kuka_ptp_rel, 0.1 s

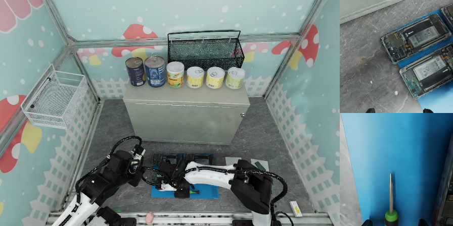R joints 65 112 73 -52 0 -25, 150 7 20, 0 -1 -100, 100 -1 0, 40. L joints -31 43 40 -47 -1 0, 202 191 164, 56 -31 -77, -49 -87 0, 39. Camera -91 35 908, 62 3 -78, 2 -100 -3

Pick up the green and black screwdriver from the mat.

R: GRIP(39.9)
L: GRIP(40.0)
